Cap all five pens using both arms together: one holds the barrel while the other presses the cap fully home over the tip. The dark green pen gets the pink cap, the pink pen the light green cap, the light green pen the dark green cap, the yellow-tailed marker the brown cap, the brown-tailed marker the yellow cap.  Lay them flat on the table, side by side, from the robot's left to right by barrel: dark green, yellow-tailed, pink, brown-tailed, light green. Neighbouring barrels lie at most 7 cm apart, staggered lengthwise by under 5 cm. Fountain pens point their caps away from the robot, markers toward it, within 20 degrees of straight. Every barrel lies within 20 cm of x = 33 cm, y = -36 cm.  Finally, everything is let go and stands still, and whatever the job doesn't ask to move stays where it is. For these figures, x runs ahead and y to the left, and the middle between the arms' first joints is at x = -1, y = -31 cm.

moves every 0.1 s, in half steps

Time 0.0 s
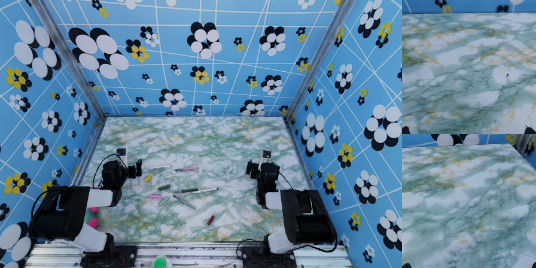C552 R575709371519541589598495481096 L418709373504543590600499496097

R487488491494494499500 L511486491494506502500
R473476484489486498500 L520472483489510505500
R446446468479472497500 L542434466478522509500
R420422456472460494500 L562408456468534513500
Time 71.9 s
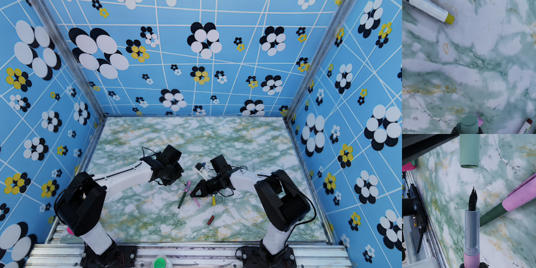C552 R491712329419556483547580536010 L476712355526591533576460551017

R502504499
R502504499
R502504499
R502504499
R502504499
R502504499
R502504499
R502504499
R501504497
R499500498496502500490 L505500497499502498490
R497494499494502502490 L510500494499504498490
R497494499494502502490 L510500494
R497494499 L508500495
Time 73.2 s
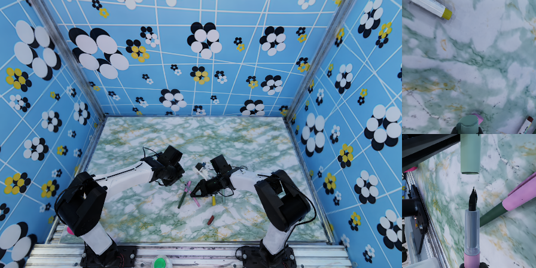C552 R491712329419555483548581534010 L477712354526591532577460550017

R497496499 L503500498
R497496499
R497494499497502502490 L505500497498502497490
R497494502 L507500493497504495490
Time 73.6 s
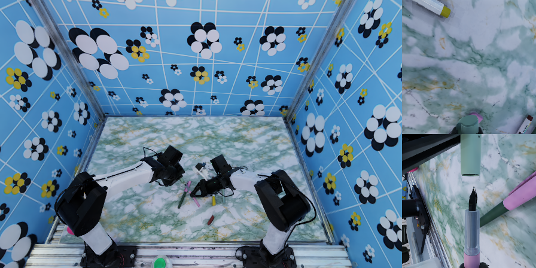C552 R491712329418555482548582533010 L478712354527591532577460550017

R497494502497504502490 L508500490497506495490
R496494505 L511500488497506495490
R494494506497504502490 L512500485495508496490
R494494506497504502490 L513502483495508496490
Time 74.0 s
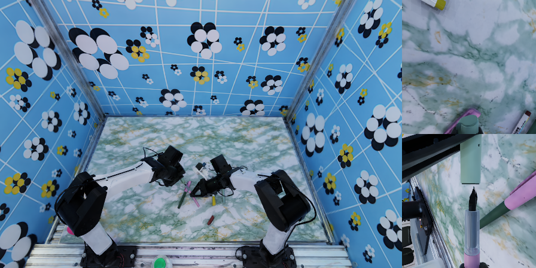C552 R491712329418554482548583529010 L479712353529591531577459549017

R495494508 L516500476499506498490
R495496508 L521500466503504501490
R496496509 L526498455
R496498509 L529498449
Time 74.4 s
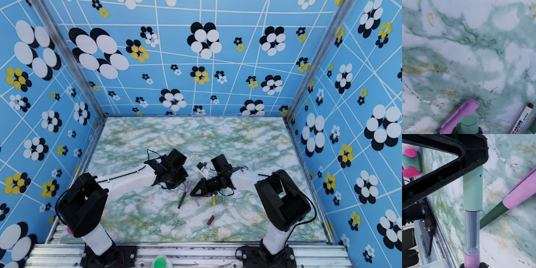C552 R491711330417553483548583527010 L483713349529591530578459547017

R495498508 L519498455498500497490
R495496503 L509498461
R497498502 L507502462497500499490
R496496500 L502502466497500499490
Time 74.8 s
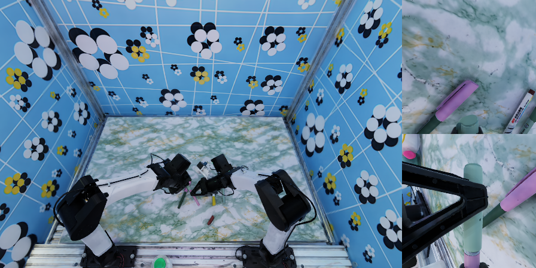C552 R491711331417554483549583527010 L486713345530591529578459548017

R496496500 L504504462494502499490
R496496500 L507506455493502497490
R495496503 L509508454491504496490
R496494505 L512508452491504496490
